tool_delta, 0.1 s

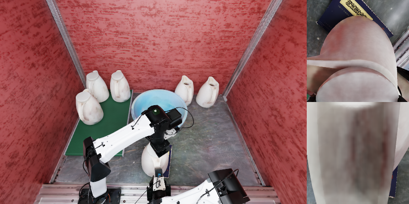R 39 755 186, -5 56 83, 100 -1 7, 23. L 35 639 290, 3 100 1, 54 0 -84, 76. Camera 867, 2 74 67, 100 -3 0

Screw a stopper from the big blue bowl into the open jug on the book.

R500500500500500500477 L499499503501499550460
